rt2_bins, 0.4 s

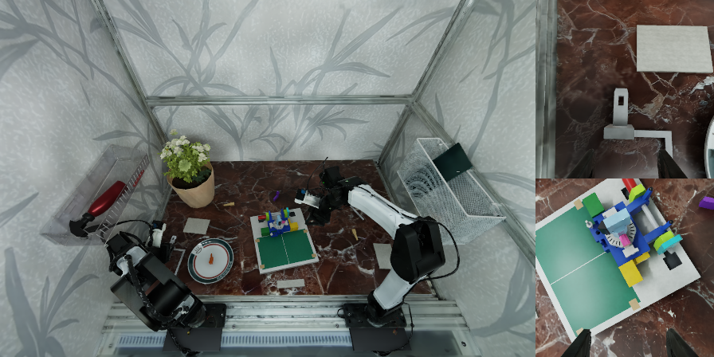R 317 -106 142, 7 47 -88, 95 -31 -9, 59. L 226 461 67, 60 -6 -79, -9 -100 1, 49. Camera -125 54 902, 64 0 -77, 0 -100 -1

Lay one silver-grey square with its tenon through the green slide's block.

0 106 77 130 101 141 38 92 128 129 127 127 128 130 124
